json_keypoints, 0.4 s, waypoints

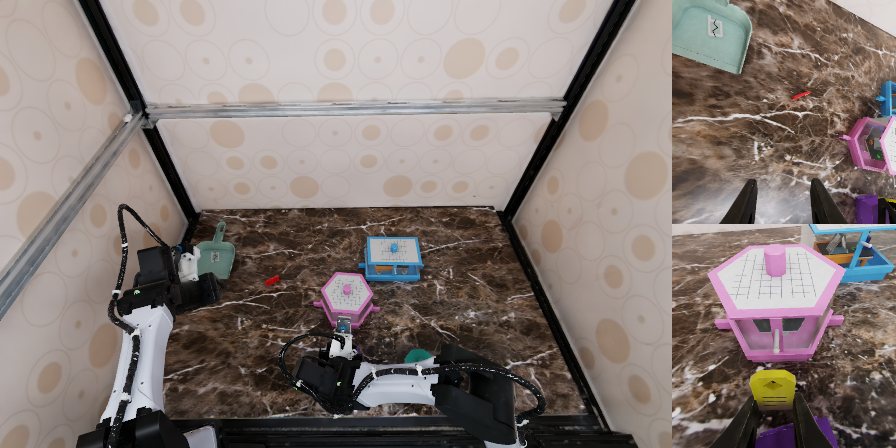R 253 35 70, 87 -6 -49, -9 -100 -2, 25. L 320 343 198, 60 -21 -77, 14 -92 36, 36. Camera -109 38 907, 67 2 -74, 2 -100 -1
{"right": {"points": [148.6, 42.6, 128.9, 254.7, 57.5, 70.3, 250.7, 12.4, 69.2]}, "left": {"points": [247.7, 368.6, 290.2, 324.1, 317.3, 208.3, 316.2, 369.0, 187.8]}}

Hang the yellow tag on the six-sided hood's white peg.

{"right": {"points": [158.1, 41.9, 127.3, 262.0, 52.6, 65.1, 258.6, 14.3, 64.7]}, "left": {"points": [247.7, 368.8, 290.1, 324.1, 317.2, 208.3, 316.3, 369.0, 187.7]}}
